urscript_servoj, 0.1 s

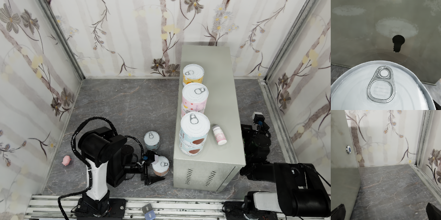R joints -1 79 9 67 7 2, 355 -327 163, 99 -12 -8, -12 -99 -3, 94. L joints -27 115 7 77 52 24, 170 63 24, 8 -94 -32, -99 -9 4, 93. Camera -118 14 926, 56 3 -83, 3 -100 -2
servoj([-0.0154, 1.3851, 0.1658, 1.1680, 0.1179, 0.0268]) # right
rq_move(0) # right
servoj([-0.4778, 2.0142, 0.1271, 1.3383, 0.9074, 0.4175]) # left
rq_move(2) # left

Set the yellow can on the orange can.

servoj([-0.4824, 2.0169, 0.1341, 1.3685, 0.8764, 0.3966]) # left
rq_move(0) # left
